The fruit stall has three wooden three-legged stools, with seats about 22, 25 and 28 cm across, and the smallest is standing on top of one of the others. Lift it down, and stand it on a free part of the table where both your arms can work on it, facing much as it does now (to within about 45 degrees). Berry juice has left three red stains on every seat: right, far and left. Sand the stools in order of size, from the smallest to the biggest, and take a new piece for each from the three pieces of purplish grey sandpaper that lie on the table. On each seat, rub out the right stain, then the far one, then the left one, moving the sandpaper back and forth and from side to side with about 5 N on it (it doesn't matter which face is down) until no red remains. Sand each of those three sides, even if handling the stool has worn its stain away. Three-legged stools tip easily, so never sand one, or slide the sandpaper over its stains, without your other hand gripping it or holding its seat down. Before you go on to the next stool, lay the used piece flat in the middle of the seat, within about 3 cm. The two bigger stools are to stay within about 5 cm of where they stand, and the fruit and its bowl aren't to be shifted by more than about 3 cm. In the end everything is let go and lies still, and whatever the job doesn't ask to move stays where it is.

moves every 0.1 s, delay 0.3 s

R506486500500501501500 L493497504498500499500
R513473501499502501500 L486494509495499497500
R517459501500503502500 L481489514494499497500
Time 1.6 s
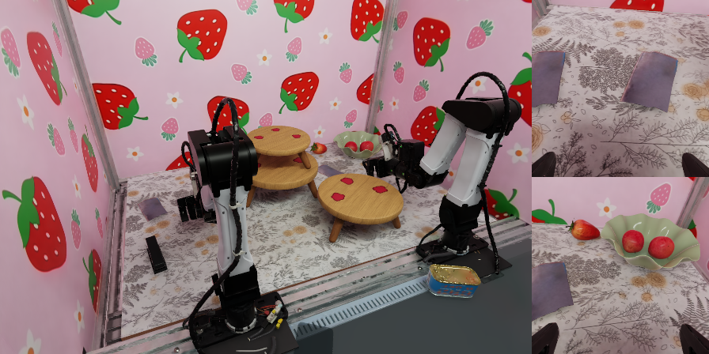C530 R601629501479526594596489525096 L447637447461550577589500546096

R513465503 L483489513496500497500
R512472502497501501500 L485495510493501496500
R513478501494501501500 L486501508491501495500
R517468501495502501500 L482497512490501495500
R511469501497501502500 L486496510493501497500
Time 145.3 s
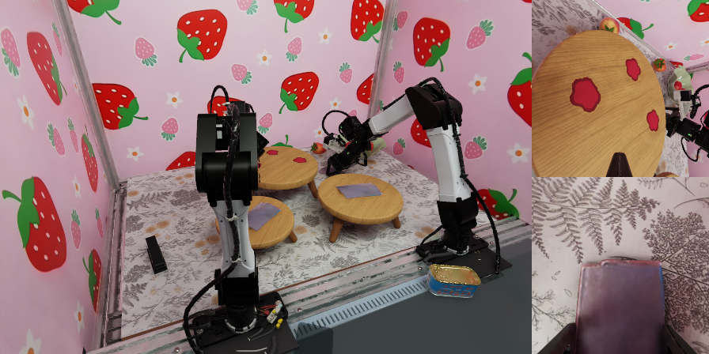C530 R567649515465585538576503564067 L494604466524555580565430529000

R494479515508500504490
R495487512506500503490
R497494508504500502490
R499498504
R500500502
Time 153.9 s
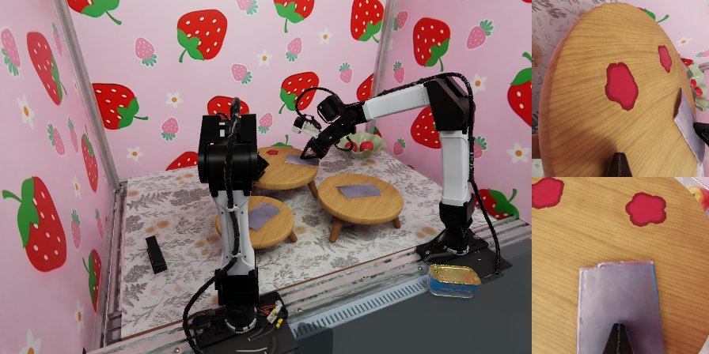C530 R531620488436572526538501593000 L494621466524554581565429528000

R505505502502505501500 L499521491491499500500
R506506501501505500500 L499521490491499500500
R506506501500505499500 L500521490491499500500
R507506500500504499500 L500521490491499500500
R507506500500504499500 L500521491491499500500
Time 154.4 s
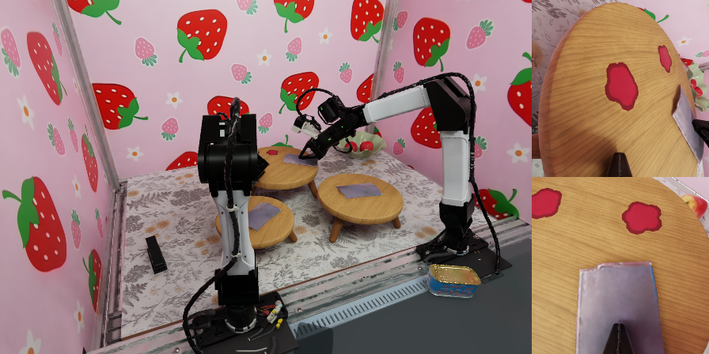C530 R530620489434569528539500592000 L494621466524554581565429528000

R507506500500504499500 L499520491491499500500
R507505500500504498500 L500520491491499500500
R506505500499503498500 L499521490491499500500
R506505499499502497500 L499521491491499500500
R506505499499502498500 L500521490491499500500
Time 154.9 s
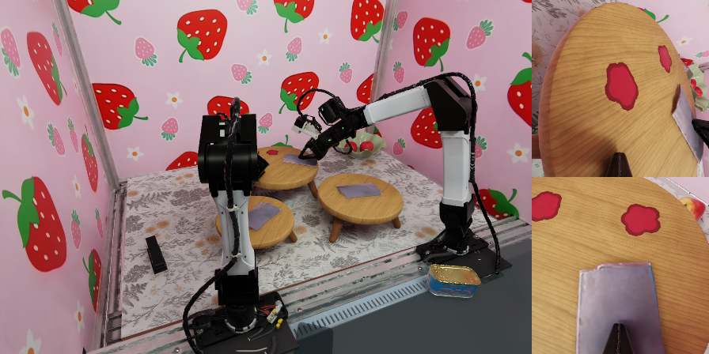C530 R530620489433568529540500592000 L494621466524554581565429528000

R506505499499501498500 L500521490491499500500
R505505499 L499521491491499500500
R503505499 L499521491491499500500
R503505499 L500520491491499500500
R503505499 L500521490491499500500
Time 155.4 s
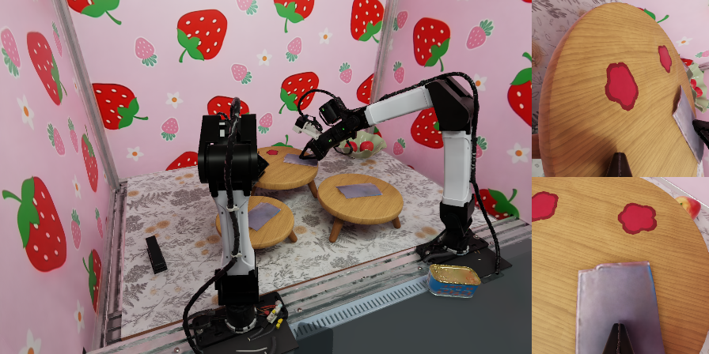C530 R531620489434568531542499591000 L494621466524554581565429528000

R503505499 L499521490491499500500
R502505498 L499521490491499500500
R502504498 L500521490491499500500
R502504498 L500521490491499500500
R502504498 L499520491491499500500
R501504498 L499521490491499500500
R506513486495499495500 L500521490491499500500
R510522474491498492500 L500521490491499500500
R513527469489498491500 L500521490491499500500
R513530460488496490500 L499521490491499500500
R511532454486495490500 L499521491491499500500
R508529474489497492500 L499521491491499500500
R504524495492500494500 L500520490491499500500
R502521507494501495500 L500520491491499500500
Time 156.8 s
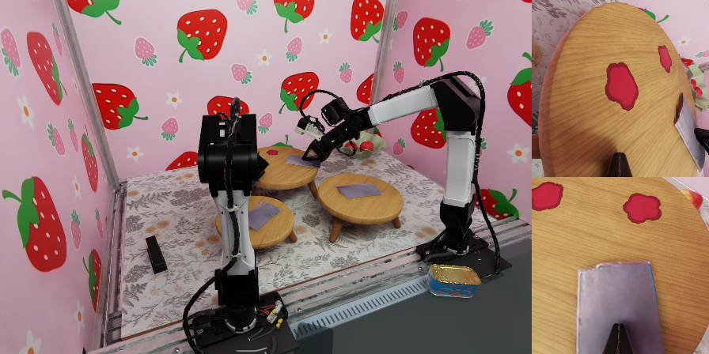C530 R533620485435570530541499591000 L494621466524554581565429528000

R500517521497503496500 L500521490491499500500
R498514533500504497500 L499521490491499500500
R498512534501505498500 L499521490491499500500
R499509540504506498500 L499521490491499500500
R501506544506507499500 L500521490491499500500
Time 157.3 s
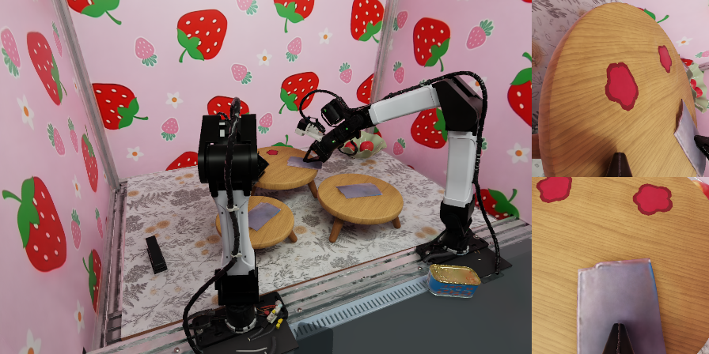C530 R533620485436572527541502591000 L494621466524554581565429528000

R502510524504504498500 L500521490491499500500
R504514501500502497500 L499520491491499500500
R504516487498500497500 L499521490491499500500
R506519474496498496500 L499521491491499500500
R508522462493496494500 L500521490491499500500
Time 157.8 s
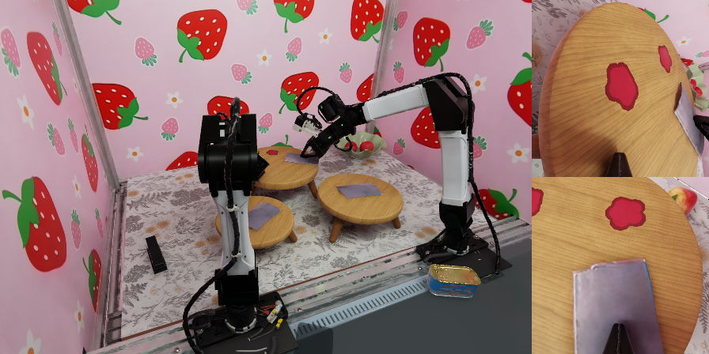C530 R532620492437572529543501590000 L494621466524554581565429528000

R506521462491496494500 L500521490491499500500
R505524457489495493500 L499521490491499500500
R505526453487494493500 L499521490491499500500
R511525470488497493500 L500521490491499500500
R517525490490500493500 L500521490491499500500
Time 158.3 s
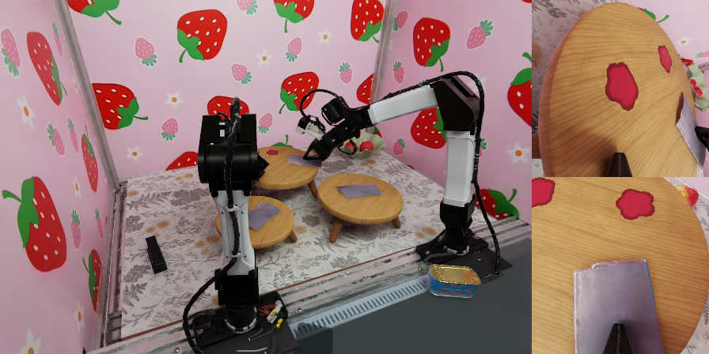C530 R534620486437571531543498590000 L494621466524554581565429528000

R521524507493503493500 L499521490491499500500
R526523515494504492500 L500520491491499500500
R528522521496506491500 L500520491491499500500
R530522527498508490500 L499520491491499501500
R511518518499505493500 L499521490491499500500
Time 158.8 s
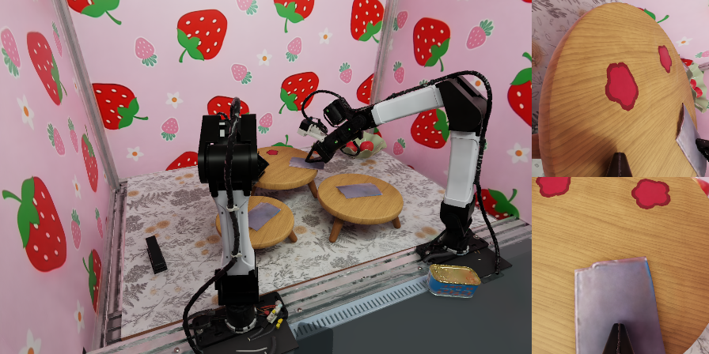C530 R536620483436572527541502591000 L494621466524554581565429528000

R492514509499502496500 L499521490491499500500
R485513504499500497500 L500521490491499501500
R473509500500498500500 L500521490491499501500
R461505495501496503500 L499521490491499500500
R463503494500496503500 L499521490491499501500
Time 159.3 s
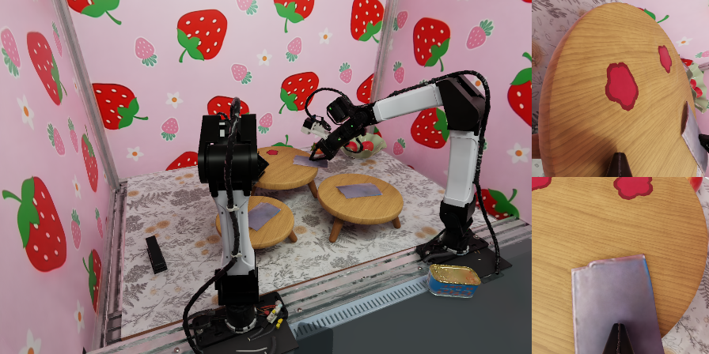C530 R539620486439574527543503590000 L494621466524554581565429528000

R460501490500495505500 L500521490491499501500
R454498486499493507500 L499521490491499501500
R471501494499496505500 L499520490491499500500
R494505502499499502500 L499520491491499500500
R509506507499502501500 L500521490491499501500
